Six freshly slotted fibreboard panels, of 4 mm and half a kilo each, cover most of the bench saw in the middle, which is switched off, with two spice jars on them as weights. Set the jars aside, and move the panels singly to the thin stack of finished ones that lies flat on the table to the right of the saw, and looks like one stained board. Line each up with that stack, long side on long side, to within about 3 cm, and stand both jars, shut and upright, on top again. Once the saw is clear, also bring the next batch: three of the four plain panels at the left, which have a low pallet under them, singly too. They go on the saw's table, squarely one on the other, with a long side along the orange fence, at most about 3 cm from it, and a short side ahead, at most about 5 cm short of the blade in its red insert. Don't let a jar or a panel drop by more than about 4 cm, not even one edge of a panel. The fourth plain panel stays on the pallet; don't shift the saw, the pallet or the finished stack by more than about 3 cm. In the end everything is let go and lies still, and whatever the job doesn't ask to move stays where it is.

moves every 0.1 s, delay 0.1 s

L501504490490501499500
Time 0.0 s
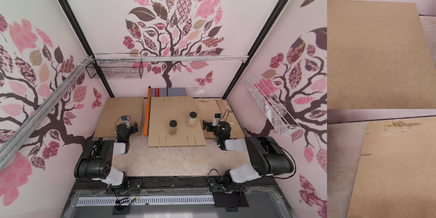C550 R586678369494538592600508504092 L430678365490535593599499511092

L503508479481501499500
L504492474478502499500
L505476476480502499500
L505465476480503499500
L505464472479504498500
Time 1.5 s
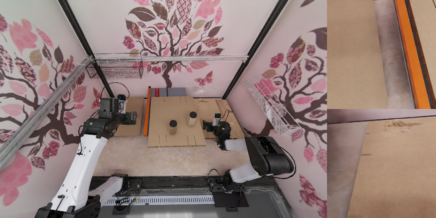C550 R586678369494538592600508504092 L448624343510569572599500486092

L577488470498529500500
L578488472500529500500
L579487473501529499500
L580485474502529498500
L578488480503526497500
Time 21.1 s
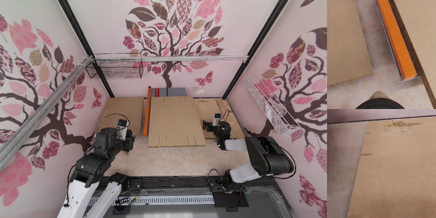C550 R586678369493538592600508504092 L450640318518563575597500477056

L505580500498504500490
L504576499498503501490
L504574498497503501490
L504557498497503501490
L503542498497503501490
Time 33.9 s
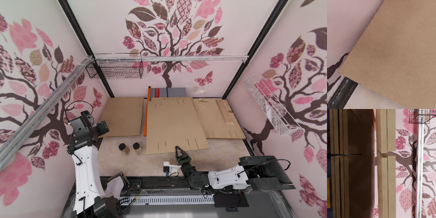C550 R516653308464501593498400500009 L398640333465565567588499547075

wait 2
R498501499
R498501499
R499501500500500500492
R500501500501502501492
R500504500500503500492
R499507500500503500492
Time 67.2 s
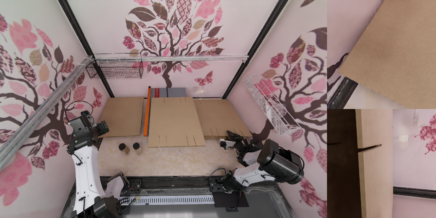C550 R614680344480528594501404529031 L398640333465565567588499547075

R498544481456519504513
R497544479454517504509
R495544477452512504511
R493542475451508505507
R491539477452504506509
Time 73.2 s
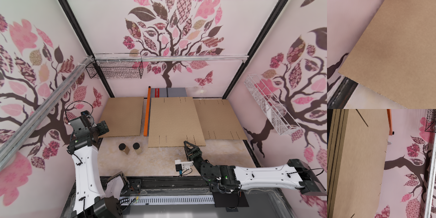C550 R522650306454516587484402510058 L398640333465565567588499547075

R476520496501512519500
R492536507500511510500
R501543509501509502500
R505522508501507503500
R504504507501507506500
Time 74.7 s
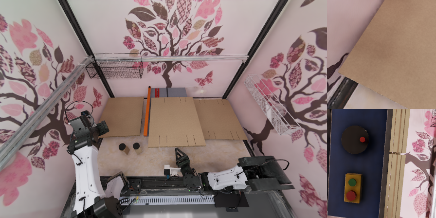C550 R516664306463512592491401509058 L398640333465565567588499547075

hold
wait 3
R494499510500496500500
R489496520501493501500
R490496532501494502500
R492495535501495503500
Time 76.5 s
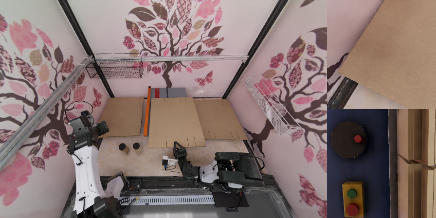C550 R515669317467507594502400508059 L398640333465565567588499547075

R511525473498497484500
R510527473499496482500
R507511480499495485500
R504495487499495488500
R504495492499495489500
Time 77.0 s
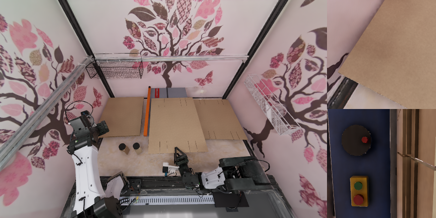C550 R515668308466508594498400508060 L398640333465565567588499547075

R502497495499496493500
R500504496499496494500
R499506496499496495500
R498502496499497498500
R498500496500497500500
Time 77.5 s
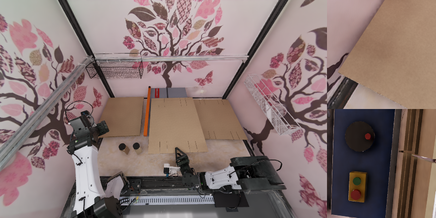C550 R517668308466512593490401509059 L398640333465565567588499547075

R498499497
R499498498
hold
hold
hold
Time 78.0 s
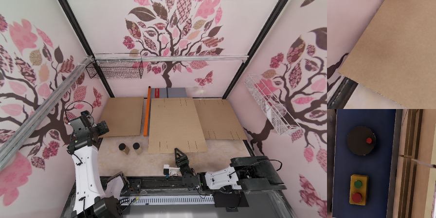C550 R516668307463512592490401509059 L398640333465565567588499547075

hold
hold
hold
hold
hold
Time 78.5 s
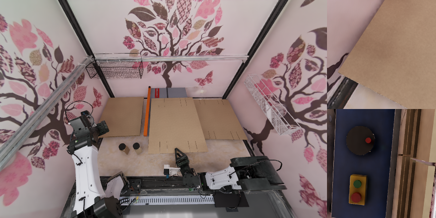C550 R516668307463511592491401509059 L398640333465565567588499547075

R500492501502500502480
R499485502504500505480
R499482502505500507470
R500485503505500506480
R501490504505500504470
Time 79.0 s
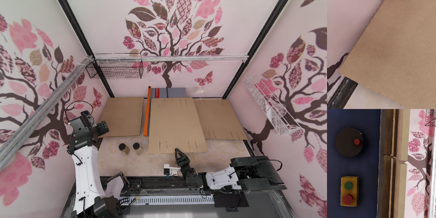C550 R516662307462505592497400505021 L398640333465565567588499547075

R501495504505501502480
R501502503503501498494
R500506504502501495500
R501499504502502494500
R501492504502503493500
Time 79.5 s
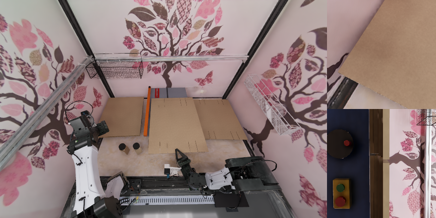C550 R516662307461502592499400502004 L398640333465565567588499547075

R500483504502503496497
R499475503502503498497
R498480503502503498497
R497483503502503500497
R497485504502503501497
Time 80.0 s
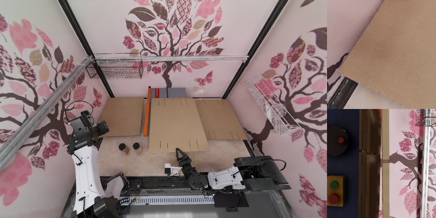C550 R517659307461503592496400501004 L398640333465565567588499547075

R497486504502503502497
R497486503502503502497
R497486503502503503497
R498487503501503503497
R499489503501502504497
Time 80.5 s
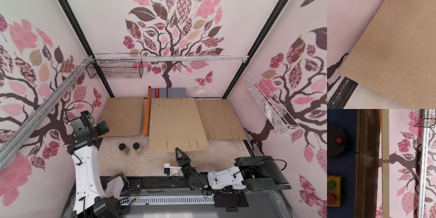C550 R516657307462502592494400500004 L398640333465565567588499547075

R501492503500502504497
R502495502500501503497
R501496501
R500496500
R499497500
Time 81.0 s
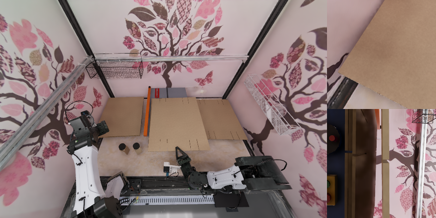C550 R516655308464501593496400500004 L398640333465565567588499547075

R499498499
hold
R498501499
R498501499
R498501499
R498501499
hold
R498498506500496498497
R497496513500492495497
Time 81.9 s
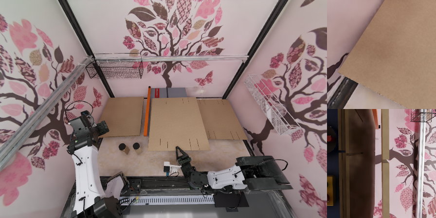C550 R516655308464501593497400500004 L398640333465565567588499547075

R506483528500490497497
R515475537500489498497
R534475539501489500497
R548481536501489500497
R556488529503488500497
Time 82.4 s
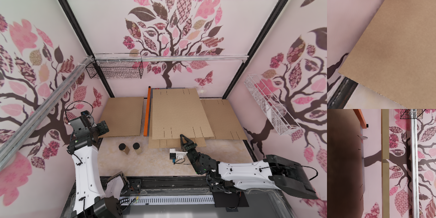C550 R525642323460497591503400498004 L398640333465565567588499547075

R556488523506487501497
R549485515509485501497
R541479510512484501497
R534475503514483499497
R531470499517482498497
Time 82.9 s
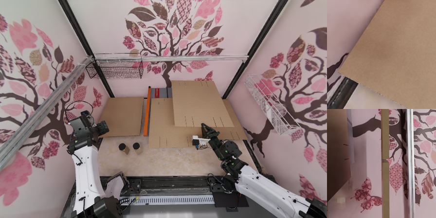C550 R560639339464494593503400494004 L398640333465565567588499547075

R533473495517483495497
R535474494517484493497
R543481493514487492497
R549485493513489491497
R556489493511493491497
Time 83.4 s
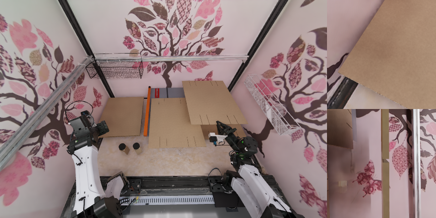C550 R584642343463497593503400498004 L398640333465565567588499547075

R559492496510496490497
R545496498510497488497
R532499502510497484497
R513506502510496482497
R501515502508495481497
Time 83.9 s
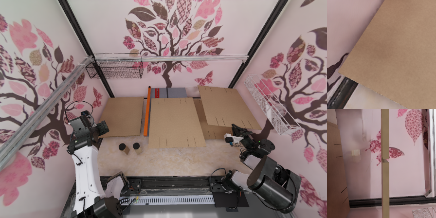C550 R610652344470501595507400503004 L398640333465565567588499547075

R495523502506494483497
R494529501505495485497
R493533500502496489497
R492535498500496492497
R492531497497497497497
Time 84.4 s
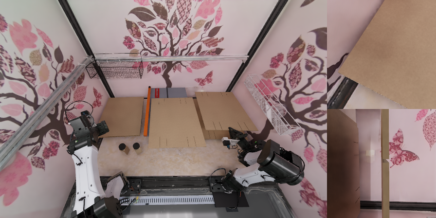C550 R611667345467507594500400508004 L398640333465565567588499547075

R491529496494498500497
R490525495493498503497
R489525494491498506497
R490526494488500508519
R492526494486502511519
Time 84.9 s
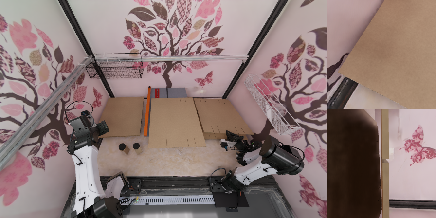C550 R611677345468515594503401516006 L398640333465565567588499547075

R495534491476510510521
R498541488467517508508
R498541485462522505513
R499547481458525504509
R498552478454524504513
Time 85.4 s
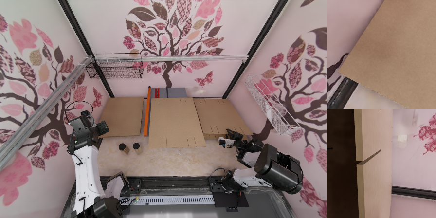C550 R612677346483530594500405531035 L398640333465565567588499547075

R499553476451522502509
R497551474450516503511
R495550472449512503507
R494548474450507504509
R492546476450504505506
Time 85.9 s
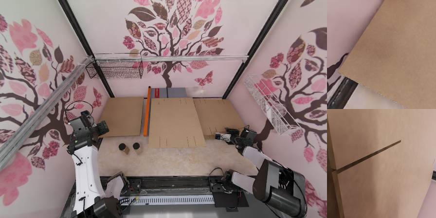C550 R612682347501569573502427569055 L398640333465565567588499547075

R490541470460502506500
R487533462471500507500
R485531451477500508500
R484528449479501509500
R484516458487500509500
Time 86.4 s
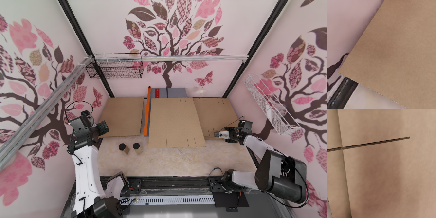C550 R612685345501583556501444583058 L398640333465565567588499547075

R485505466494500509500
R485494472500499508500
R485488477503498508500
R488490479503498507500
R491494480502499506500
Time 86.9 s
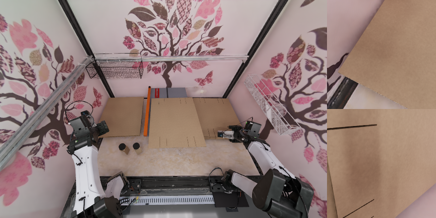C550 R613671344504572570497431572058 L398640333465565567588499547075

R490510481496499507500
R488523482491499509500
R487533483487500510500
R488535483486500511500
R488535483486501511500
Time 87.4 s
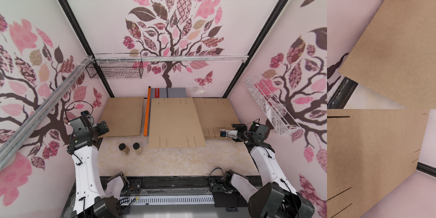C550 R614663343506564577494423564058 L398640333465565567588499547075

R488535483486501511500
R489533483487501510500
R490526485490501508500
R493516490493500506500
R496508494496500503500
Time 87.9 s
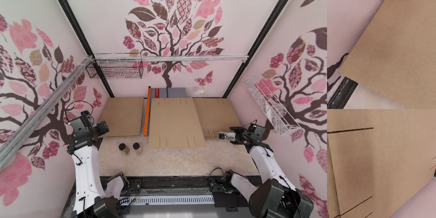C550 R612670340501571570499430571058 L398640333465565567588499547075

R498503498
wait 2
R501498501
R501498501
R501498501
R501498501
R501498501
R501498501
R501498501
R501498501
R497479507512499501500
R494459514524498502500
